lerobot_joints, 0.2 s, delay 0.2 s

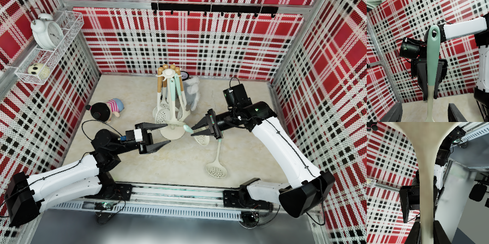R joints 29 68 72 -61 -61 105, 150 -56 314, -18 90 -40, -88 -33 -35, 13. L joints -48 42 19 44 31 11, 122 41 337, 15 -94 31, -90 -26 -35, 54. Camera -196 -35 885, 56 3 -83, 6 -100 1
{"right_j1.pos": 29.1, "right_j2.pos": 68.2, "right_j3.pos": 72.4, "right_j4.pos": -60.7, "right_j5.pos": -60.9, "right_j6.pos": 104.6, "right_grip.pos": 14, "left_j1.pos": -47.7, "left_j2.pos": 41.7, "left_j3.pos": 19.3, "left_j4.pos": 43.6, "left_j5.pos": 31.3, "left_j6.pos": 10.6, "left_grip.pos": 57}

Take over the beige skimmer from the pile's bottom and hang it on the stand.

{"right_j1.pos": 29.1, "right_j2.pos": 68.2, "right_j3.pos": 72.4, "right_j4.pos": -60.4, "right_j5.pos": -61.2, "right_j6.pos": 104.7, "right_grip.pos": 0, "left_j1.pos": -47.5, "left_j2.pos": 41.5, "left_j3.pos": 19.0, "left_j4.pos": 47.0, "left_j5.pos": 34.5, "left_j6.pos": 10.7, "left_grip.pos": 58}
